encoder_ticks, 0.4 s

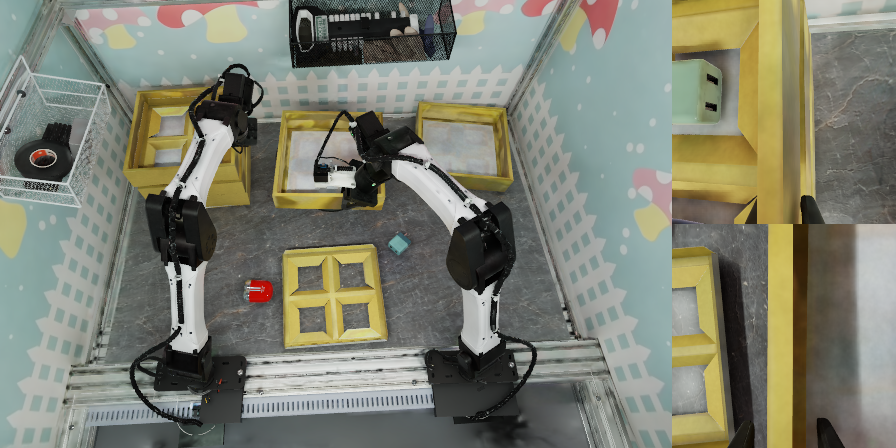R joints 29 116 107 -65 -22 -56, 362 -32 158, 3 44 -90, 100 -5 1, 28. L joints -12 131 128 -58 -18 -8, 551 243 166, 50 22 -84, 7 -97 -21, 14. Camera -121 2 979, 45 -1 -89, -2 -100 0
2382,3370,3260,1306,1800,1412,28,1907,3536,3502,1386,1838,1961,14

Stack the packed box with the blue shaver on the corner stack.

2345,3366,3421,1124,1794,1376,28,1907,3533,3463,1426,1842,1960,13
